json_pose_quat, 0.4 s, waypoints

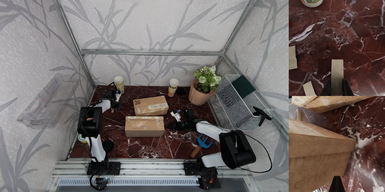R 252 -123 76, 17 76 -62, 27 -65 -72, 0. L 464 274 55, 53 -15 -83, -26 -97 1, 16. Camera -139 61 879, 65 -1 -76, 0 -100 1
{"right": {"position": [0.252, -0.123, 0.076], "rotation": [0.412, -0.897, -0.086, -0.137], "gripper": 0.000}, "left": {"position": [0.464, 0.274, 0.055], "rotation": [0.041, 0.949, -0.125, 0.286], "gripper": 0.016}}

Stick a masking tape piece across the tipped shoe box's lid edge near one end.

{"right": {"rotation": [0.412, -0.897, -0.087, -0.137]}, "left": {"position": [0.373, 0.165, 0.161], "rotation": [0.023, 0.944, -0.069, 0.322], "gripper": 0.012}}
